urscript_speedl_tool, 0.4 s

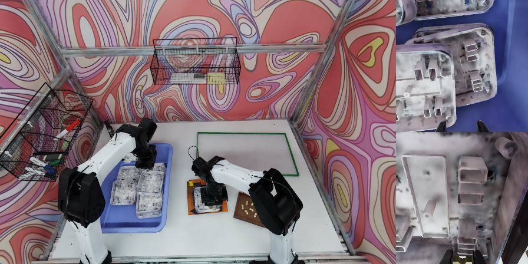R 44 831 329, 2 99 -16, 100 -1 8, 15. L -221 745 476, 5 99 12, 8 -13 99, 26. Camera 873, -2 75 66, 100 3 0

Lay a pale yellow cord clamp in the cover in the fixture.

speedl(in_tool([0.001, 0.005, -0.001, 0.00, 0.00, 0.00]), a=5) # right
rq_move(226) # right
speedl(in_tool([0.000, 0.000, 0.000, 0.00, 0.00, 0.00]), a=5) # left
rq_move(183) # left
